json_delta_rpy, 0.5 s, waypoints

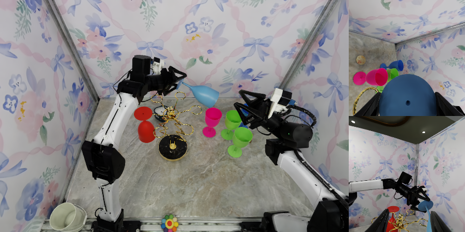R 310 -146 462, 39 82 43, 90 -44 2, 59. L 495 49 381, 46 -83 -31, -16 -42 89, 73. Camera -110 62 902, 62 1 -78, 1 -100 -1

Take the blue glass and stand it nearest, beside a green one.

{"right": {"position": {"x": 9.6, "y": -2.5, "z": 8.7}, "rotation": {"roll": 2.1, "pitch": 1.0, "yaw": -1.6}, "grip": 0.64}, "left": {"position": {"x": -83.9, "y": 8.7, "z": 46.0}, "rotation": {"roll": -23.9, "pitch": 21.7, "yaw": -13.8}, "grip": 0.68}}
